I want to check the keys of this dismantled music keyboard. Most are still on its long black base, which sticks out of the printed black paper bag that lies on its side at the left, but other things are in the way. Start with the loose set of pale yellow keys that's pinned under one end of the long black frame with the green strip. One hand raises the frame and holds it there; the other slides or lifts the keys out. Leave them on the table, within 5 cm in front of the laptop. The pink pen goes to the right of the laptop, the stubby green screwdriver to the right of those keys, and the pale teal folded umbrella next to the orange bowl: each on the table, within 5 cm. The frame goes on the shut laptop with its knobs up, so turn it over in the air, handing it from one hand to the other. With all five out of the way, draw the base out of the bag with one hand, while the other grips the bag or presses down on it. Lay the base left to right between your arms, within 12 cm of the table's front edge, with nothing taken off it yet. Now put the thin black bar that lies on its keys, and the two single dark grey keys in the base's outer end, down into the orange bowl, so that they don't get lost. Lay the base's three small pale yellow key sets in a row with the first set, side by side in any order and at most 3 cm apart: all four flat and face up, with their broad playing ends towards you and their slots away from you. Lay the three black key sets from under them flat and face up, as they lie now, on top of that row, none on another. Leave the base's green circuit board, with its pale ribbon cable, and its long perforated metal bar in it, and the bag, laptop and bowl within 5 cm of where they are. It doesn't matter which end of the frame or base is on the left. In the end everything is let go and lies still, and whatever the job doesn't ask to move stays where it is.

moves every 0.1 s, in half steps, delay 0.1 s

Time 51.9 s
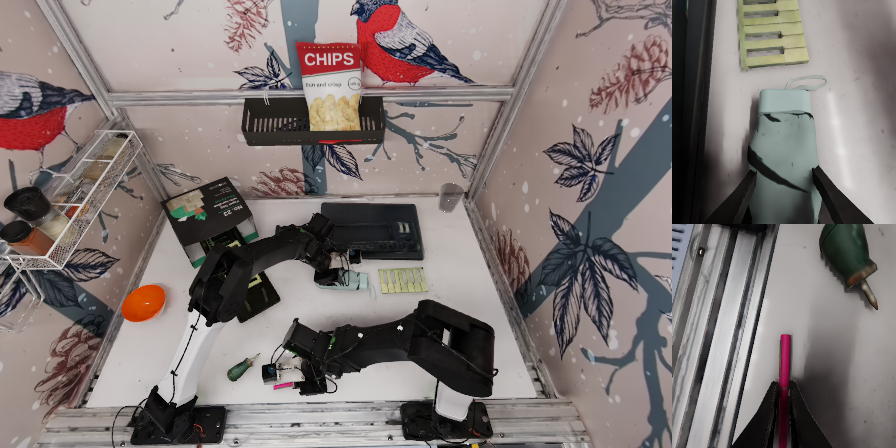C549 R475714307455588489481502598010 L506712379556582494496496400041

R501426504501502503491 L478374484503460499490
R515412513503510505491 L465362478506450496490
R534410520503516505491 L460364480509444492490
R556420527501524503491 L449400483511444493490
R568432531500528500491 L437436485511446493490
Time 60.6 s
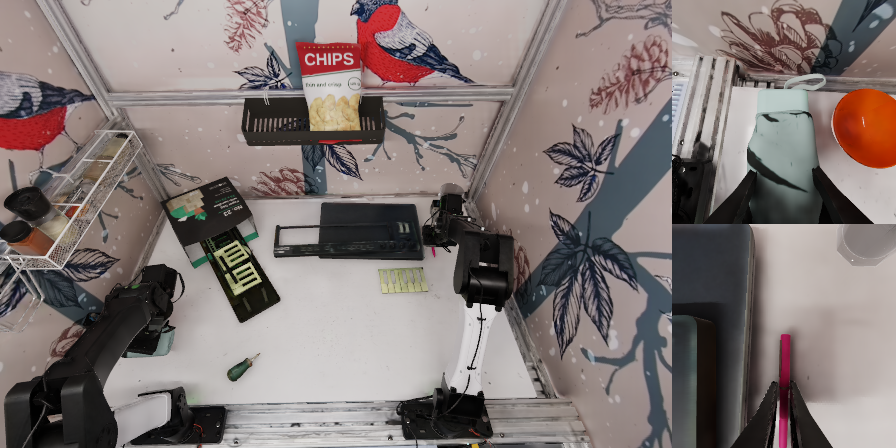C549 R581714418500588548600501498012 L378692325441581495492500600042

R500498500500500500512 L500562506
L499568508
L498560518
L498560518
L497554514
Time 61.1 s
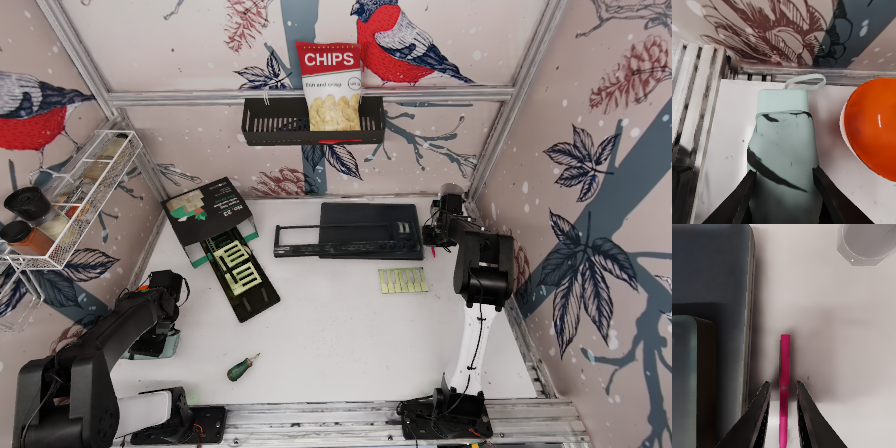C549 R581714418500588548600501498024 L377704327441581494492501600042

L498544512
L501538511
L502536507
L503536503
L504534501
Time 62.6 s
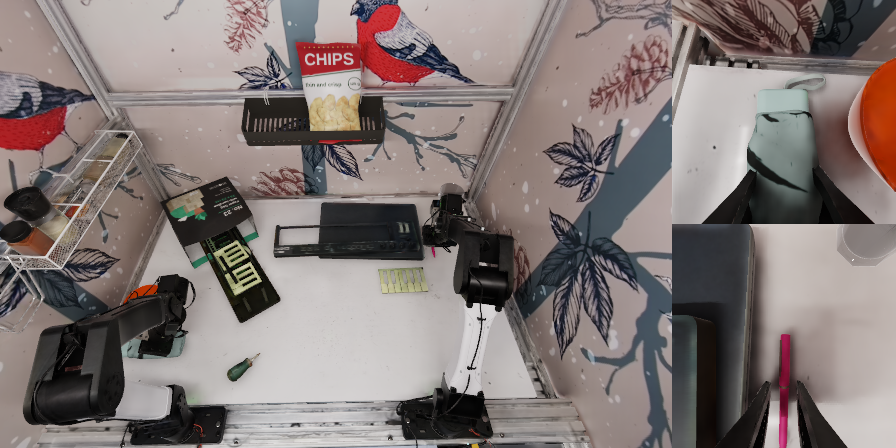C549 R581714418500588548600501498024 L377712329441581495492500600042

L504506501
hold
hold
hold
hold
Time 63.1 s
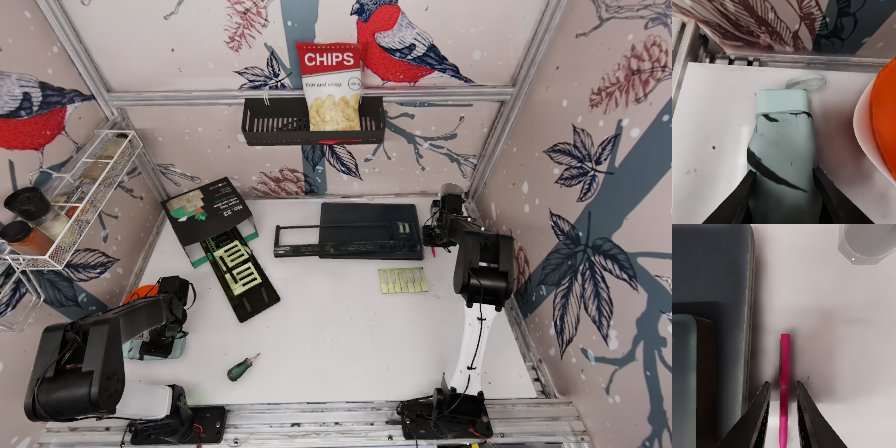C549 R581714418500588548600501498024 L377712329441581495492500600042

hold
L501500498500500500531
L501500498500500500531
L501500498500500500521
hold
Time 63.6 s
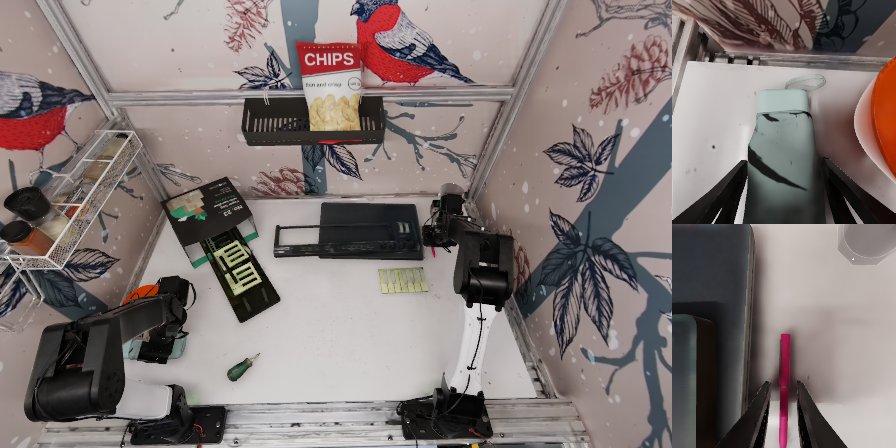C549 R581714418500588548600501498024 L377712329442581495492500600072

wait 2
R499472502 L503482499
R499444502 L507466498
R491418495502494501500 L509454499
R482402485502488501500 L511448504
R481408481502486501500 L508456503
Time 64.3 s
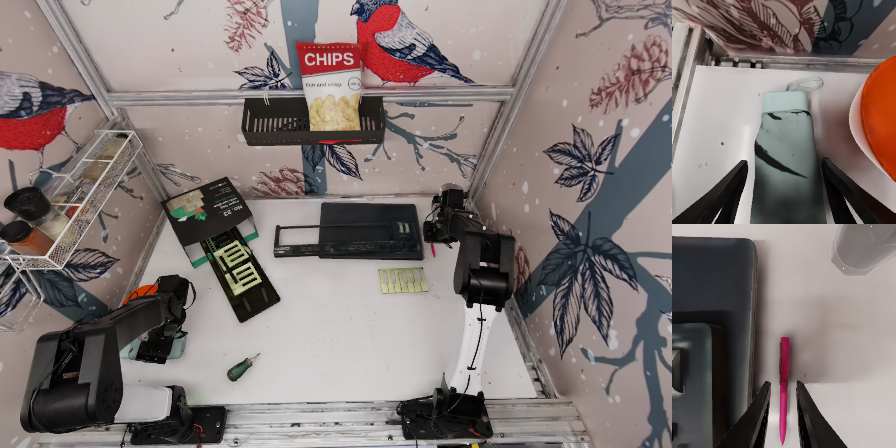C549 R581706418500588547600501498024 L378707329442581496493500600072

R470408475504476501500 L507462498
R456414468503468503500 L508462496
R442416458503462505500 L509460499
R450434466503468505500 L506466502
R439446463503464505529 L508466503501500503500
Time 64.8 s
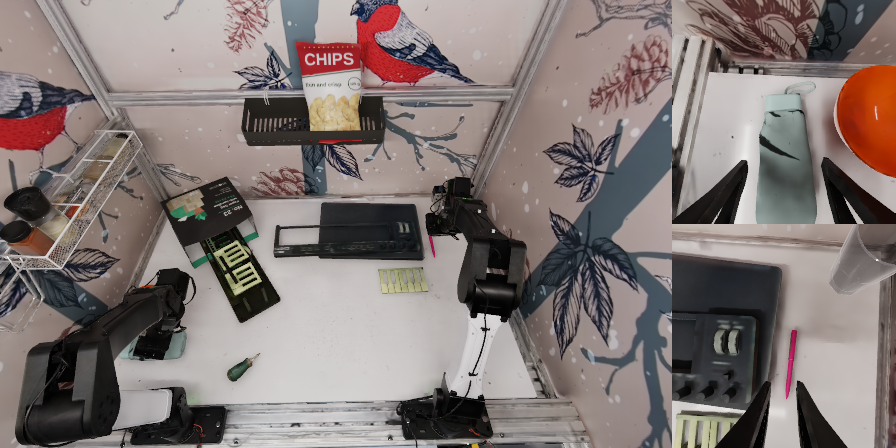C549 R576692414494588548599502510024 L379702329442581496493500600072

R427458453503460505529 L511462506501504503500
R419462446500458506516 L513456511503506505500
R410470436502456507500 L513456517504508506500
R408476435502456507500 L515460520502510507500
R408488429502456507500 L516462522502512507500
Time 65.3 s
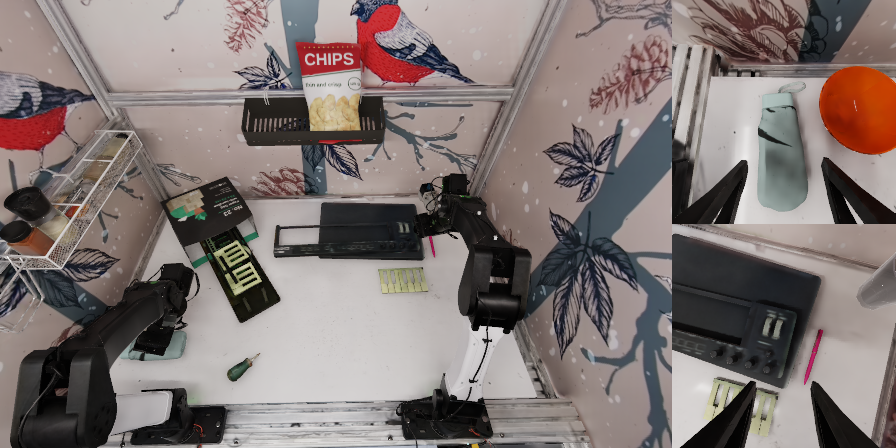C549 R564686406482587546595503531053 L382697331441581499499500600072

R430490449502466507500 L511468516503508505500
R430492449502466507500 L509470518504508506500
R429492449504464508500 L511470518504510508500
R414494435504460508500 L515466526506512508500
R429490449504466506500 L509470522506510506500
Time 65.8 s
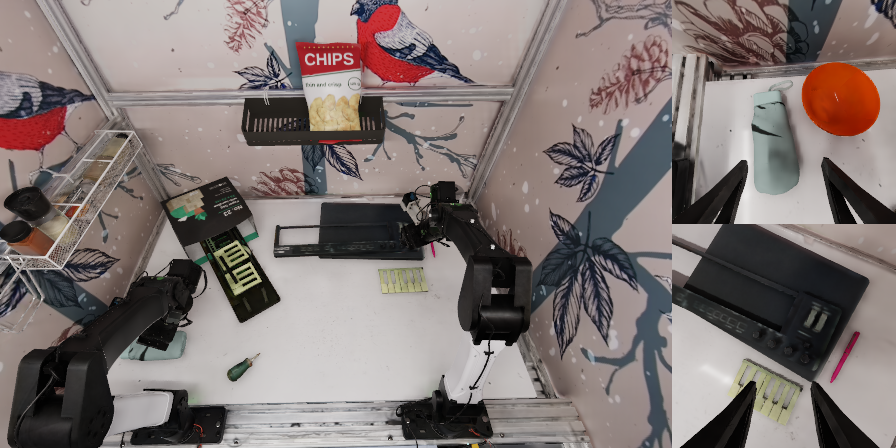C549 R552687397472587540587506548053 L386694335439579505508500600072

R428486451506466506500 L508470522504510506500
R427488448506466508500 L509470522504512508500
R416494436504462508500 L513468530506516508500
R430492449506468508500 L510472527504512506500
R430492449506466508500 L508474526504512506500
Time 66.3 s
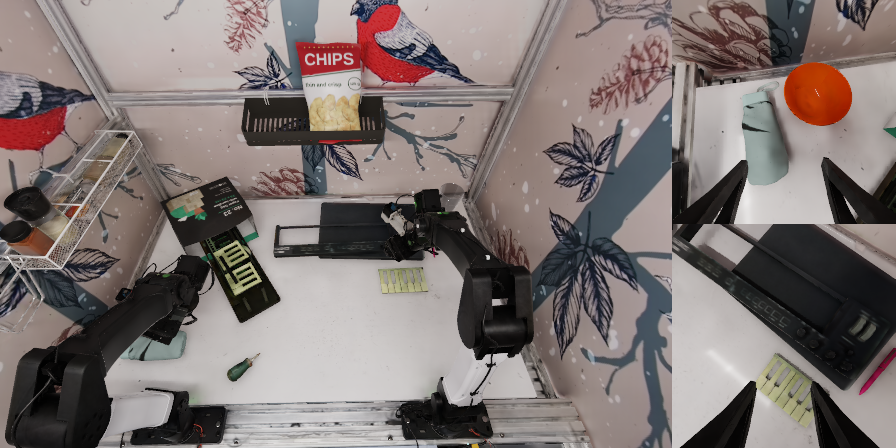C549 R538686387463586535576507564053 L388691339438577512516498599072

R429492447506466508500 L509474530504514508500
R418494437506460508500 L511474535506516508500
R431492447505466510500 L508476532506514506500
R435490449505468510500 L507478536506514506478
R432492446503466509500 L506480538506514506478
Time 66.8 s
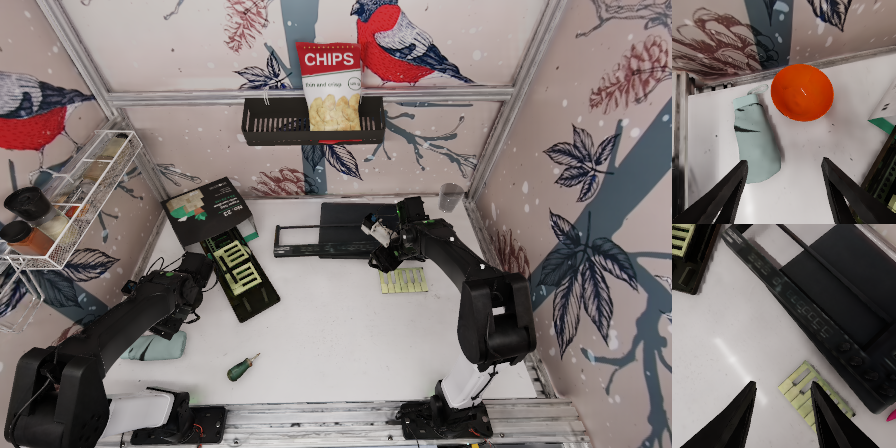C549 R528686380456585529565507576053 L390689342437576517523498597062

R420494435503462509500 L510478546506516506489
R432494444503468509500 L508480539506514506500
R435494442503468509500 L507482542506514506500
R434494440503466509500 L507484542506516506500
R421494434503462509500 L508484547508518507500
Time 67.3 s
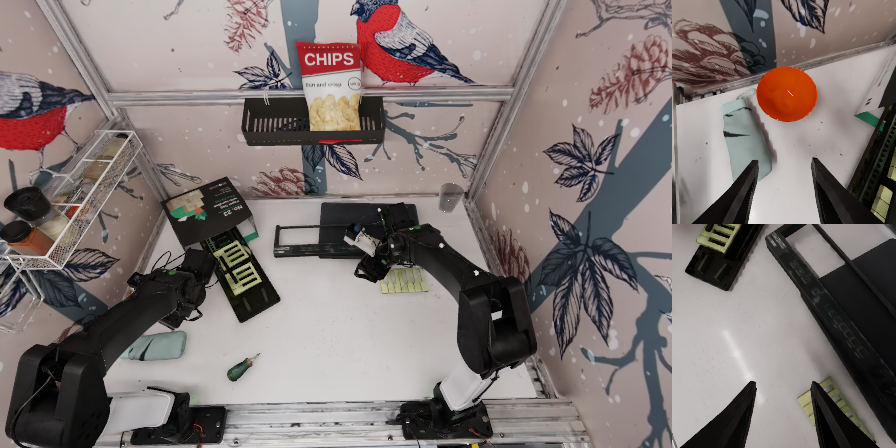C549 R516685372450584521550508586053 L391688346437574523532498595050

R437494443503468509500 L507484542506514506500
R439494444503468509500 L506486544508516507500
R437494441503468509500 L506490546506516506500
R425494433503462509500 L506488551508518507500
R437494441501468509500 L503492541506514506500
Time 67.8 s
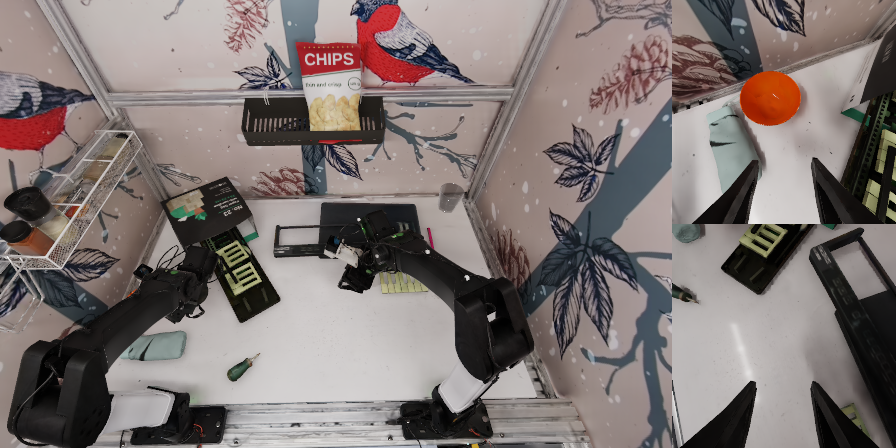C549 R502685362445583512532508594053 L392688352438572530541497591050

R441496442501468509500 L503492541506514506500
R437496441501468511500 L503496543506516508500
R425496433501462511500 L501498547506518508500
R438498446499468510500 L500500538504514506500
R439500448499470508500 L502498539506514506500
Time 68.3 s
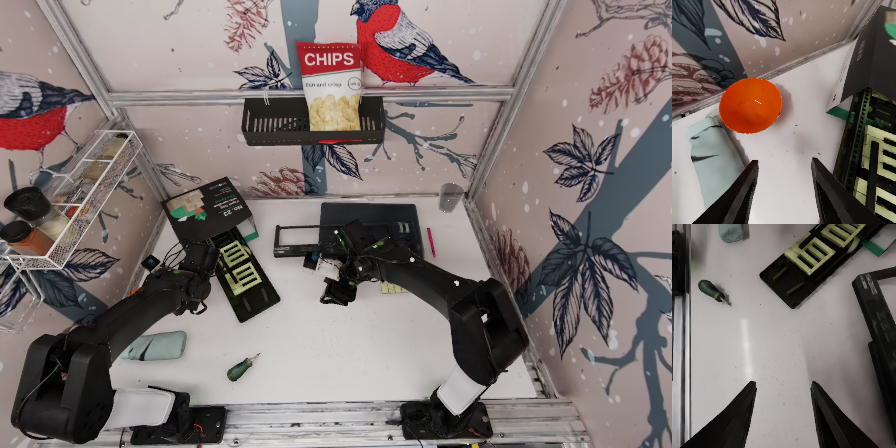C549 R490685352442581502514507599053 L394688358439570537550497587050

R434500451499468508500 L501500542506514506500
R420498442501464509500 L499502546506516506500
R436496451499468510500 L499502540505512504500
R438498452499468510500 L501500540505514504500
R435498449499468508500 L503500543506516502500
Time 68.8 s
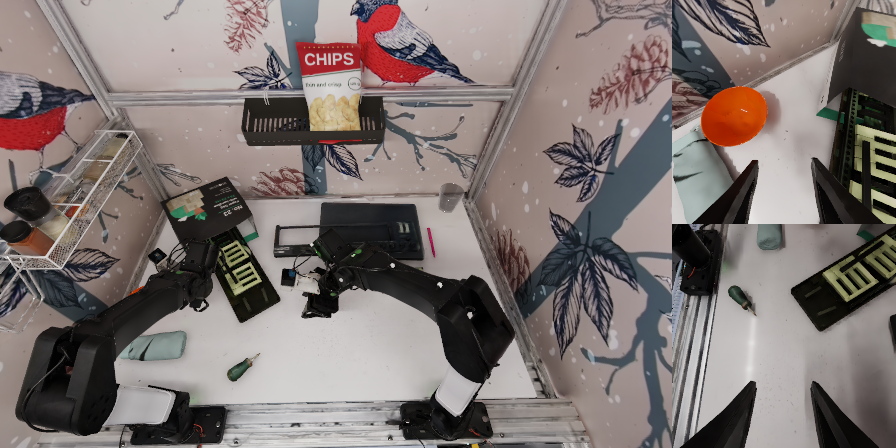C549 R479685344441580493497507600053 L394688364439567543557498582050

R425500441499464508500 L503502547508518503500
R438500446497468508500 L504504539506514502500
R442500447497468508500 L505504542506516502500
R440500446496468507500 L504504546506518500500
R430502439496464507500 L503506549508520501500
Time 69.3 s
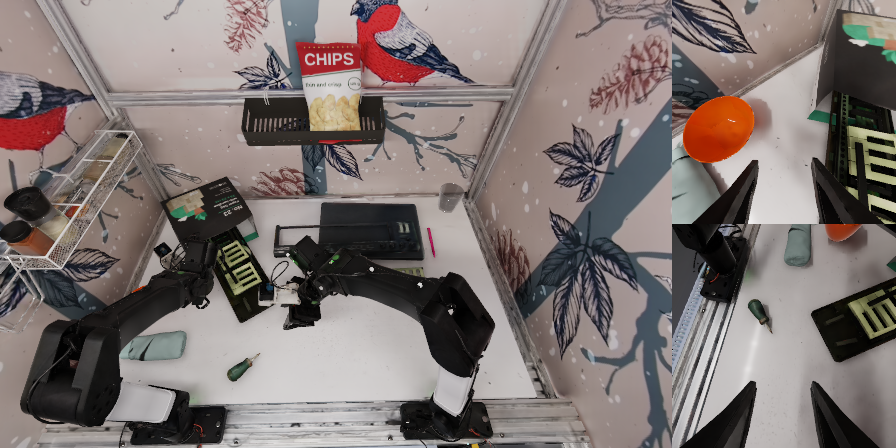C549 R467684337441579485480504598053 L393689369441565549564500577050

R444504439494468504500 L505504542508516501500
R449510439494466504500 L506504544508518501500
R447512438494466504500 L505504548508518501500
R434512432494460504500 L502506551510520501500
R454512441495468503500 L503504541508516501500
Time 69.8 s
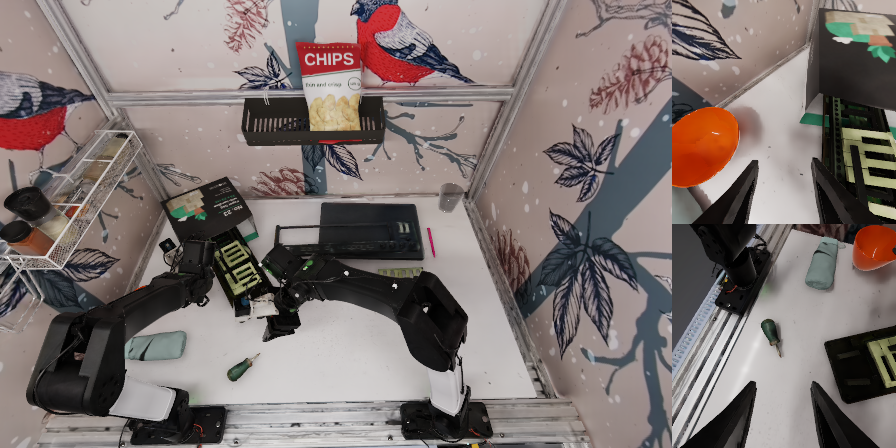C549 R452685327443578473460502592053 L393692375445563554571501570050

R458524442495466503500 L503504543510518501500
R460534442493464502500 L501504547510520501500
R450542441495462503500 L497508547510520501500
R465536446493468502500 L501504540511516499500
R479536451493472502500 L504498539511516499500
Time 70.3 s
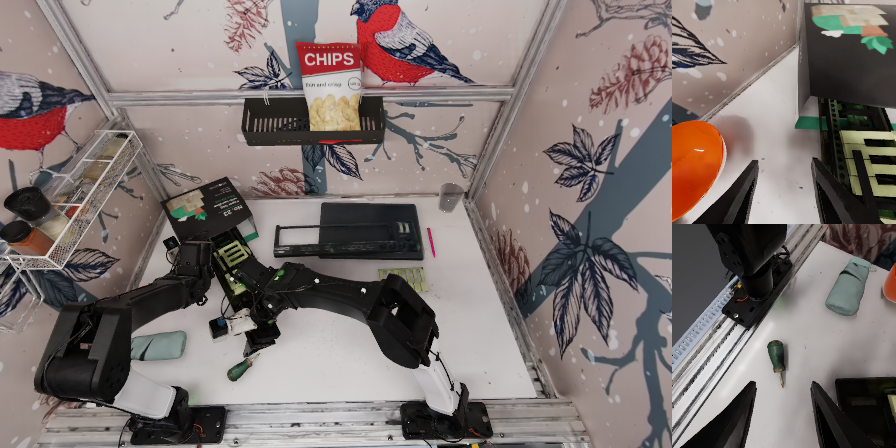C549 R443691320448578465446501584053 L392695379448562558576503565050

R485532461493474502500 L504496539513514500500
R482534466492476504500 L501498536511514499500
R485536463493476502500 L502500532509512499500
R490532461491478501500 L503498530509510499500
R491524465493480502500 L503496528511510499500
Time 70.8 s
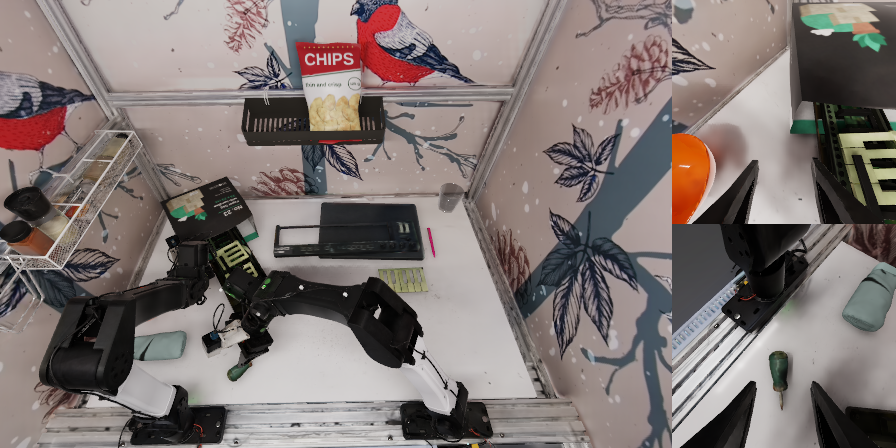C549 R439696317451577460437500578053 L392697382451561562580503560050

R492520468493484502500 L504496527509508497500
R493520470491484501500 L502494526509508497500
R496522469491484501500 L502494526509508497500
R495524471491484501500 L502494526509508499500
R499520470492486499500 L503494524509506499500
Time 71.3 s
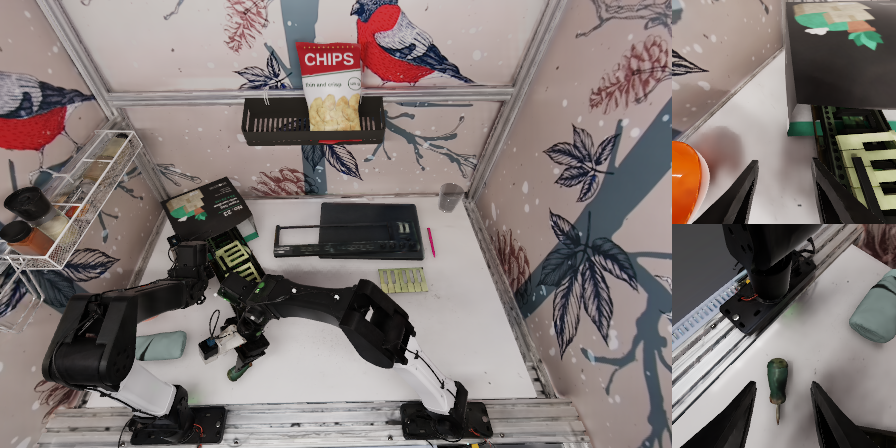C549 R437699316452577458434499575053 L391697383453561564582503558050

R501514473492488499500 L504492520509506499500
R502510475492490499500 L503492518509504497500
R504508476490492499500 L503492518509504497500
R504510476490492499500 L503492518509504497500
R506512477490492499500 L501492515507502498500
